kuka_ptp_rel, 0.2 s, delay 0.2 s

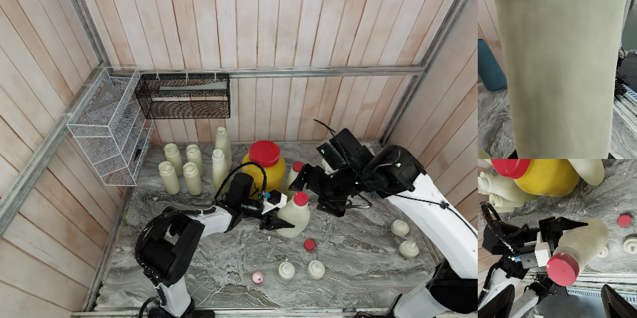R joints 46 93 117 -83 -5 69, 237 -43 334, 28 43 -86, -30 -81 -50, 90. L joints -29 99 50 25 70 26, 260 -25 180, -19 -97 -14, -98 20 -6, 45. Camera -139 101 911, 66 4 -75, 3 -100 -3

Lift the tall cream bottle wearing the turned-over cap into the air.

R: PTP_REL {A1 -1.31, A2 -0.06, A3 -0.83, A4 0.22, A5 -2.44, A6 -19.48}
R: GRIP(90.2)
L: PTP_REL {A1 0.00, A2 0.32, A3 -0.10, A4 1.22, A5 0.18, A6 -0.76}
L: GRIP(0.3)
